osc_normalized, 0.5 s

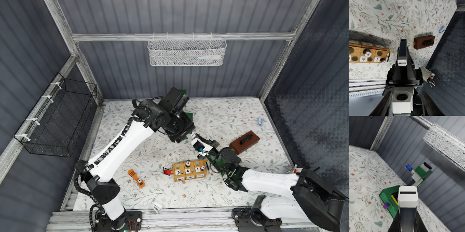R 290 -52 221, 85 53 -1, 43 -69 58, 17. L 250 -9 317, 21 -54 -82, 41 -71 57, 40. Camera -122 54 880, 63 -1 -77, -2 -100 -1

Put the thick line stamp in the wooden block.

[0.002, 0.006, 0.005, 0.004, -0.006, 0.001, 0.98, 0.000, 0.000, 0.000, 0.000, 0.000, 0.000, 0.13]
